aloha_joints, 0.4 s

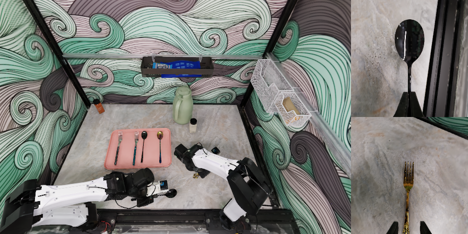R joints 41 91 53 -61 35 102, 232 -230 72, 29 -51 -81, -86 -52 2, 32. L joints -66 71 39 -29 9 12, 91 28 78, 6 -49 -87, -99 -15 2, 4. Camera -116 -58 877, 65 -1 -76, -1 -100 1
[-1.160, 1.246, 0.680, -0.508, 0.149, 0.206, 0.04, 0.719, 1.585, 0.932, -1.069, 0.611, 1.786, 0.35]

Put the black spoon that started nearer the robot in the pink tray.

[-0.999, 1.160, 0.681, -0.553, 0.098, 0.146, 0.00, 0.719, 1.585, 0.932, -1.067, 0.608, 1.786, 0.36]
